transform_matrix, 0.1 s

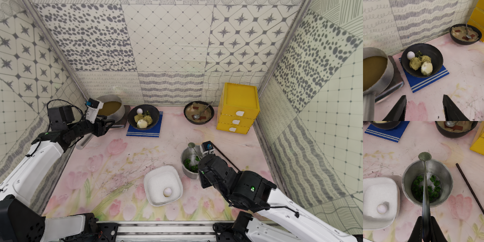R 195 -157 217, 63 20 -75, 29 -96 0, 11. L 405 274 252, 75 -45 -48, -51 -86 2, 50. Camera -46 -58 800, 63 -1 -78, 0 -100 1
right matrix: 0.716 0.294 0.633 0.195 0.219 -0.956 0.197 -0.157 0.663 -0.002 -0.749 0.217; gripper: 0.011
left matrix: 0.422 -0.506 0.752 0.405 -0.232 -0.862 -0.450 0.274 0.877 0.016 -0.481 0.252; gripper: 0.050

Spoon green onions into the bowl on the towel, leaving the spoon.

right matrix: 0.672 0.260 0.694 0.227 0.179 -0.966 0.188 -0.130 0.719 -0.002 -0.695 0.231; gripper: 0.007
left matrix: 0.422 -0.506 0.752 0.404 -0.232 -0.863 -0.450 0.274 0.876 0.016 -0.482 0.252
